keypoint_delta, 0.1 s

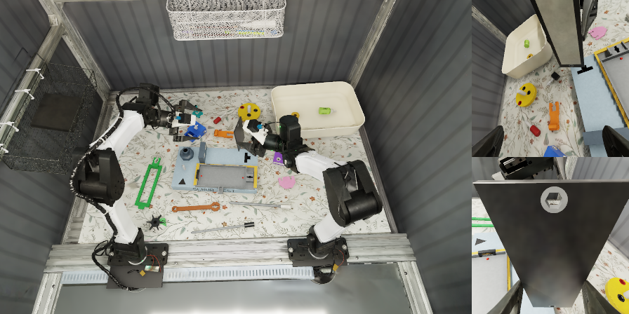R 5 781 539, -88 25 41, 36 -20 91, 59. L -157 759 578, 88 46 14, -13 50 -85, 92. Camera 959, -2 86 50, 100 3 0

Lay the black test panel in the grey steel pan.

R455489531500451495457452420 L500500500499502496501498504
